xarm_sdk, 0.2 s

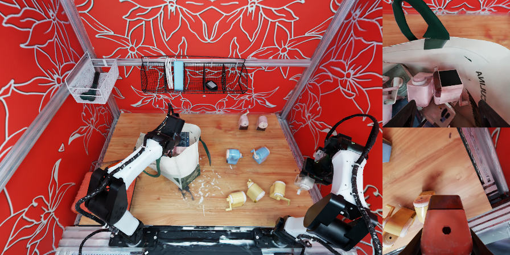R 193 -428 182, 9 -1 -100, -50 -86 -4, 48. L 393 126 193, 66 -15 -74, -11 -99 10, 77. Camera -135 67 880, 65 0 -76, 0 -100 0
right.set_servo_cartesian([193.3, -428.1, 181.8, -177.9, -4.8, -30.5])
right.set_gripper_position(447)
left.set_servo_cartesian([393.3, 126.4, 192.9, 172.0, -41.8, -1.0])
left.set_gripper_position(714)

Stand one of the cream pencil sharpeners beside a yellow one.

right.set_servo_cartesian([172.3, -443.9, 141.2, -180.1, 5.2, -26.1])
right.set_gripper_position(54)
left.set_servo_cartesian([390.9, 131.9, 179.9, 174.0, -40.2, -1.2])
left.set_gripper_position(719)
